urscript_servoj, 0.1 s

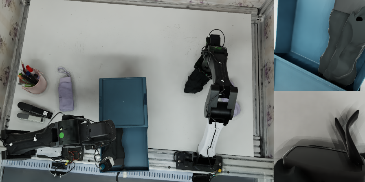R joints -1 126 94 -59 0 31, 415 -309 19, 2 0 -100, -53 -84 -1, 48. L joints -79 75 102 -93 1 81, 43 68 313, 8 -39 -92, -34 85 -40, 20. Camera -83 -37 1455, 26 2 -97, 8 -100 0
servoj([-0.0221, 2.1929, 1.6488, -1.0220, 0.0041, 0.5478]) # right
rq_move(119) # right
servoj([-1.3706, 1.3098, 1.7829, -1.6295, 0.0151, 1.4097]) # left
rq_move(197) # left

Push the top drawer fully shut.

servoj([-0.0176, 2.1577, 1.7123, -1.1381, 0.0047, 0.5525]) # right
rq_move(247) # right
servoj([-1.2359, 1.3185, 1.7886, -1.6030, 0.0498, 1.3019]) # left
rq_move(246) # left
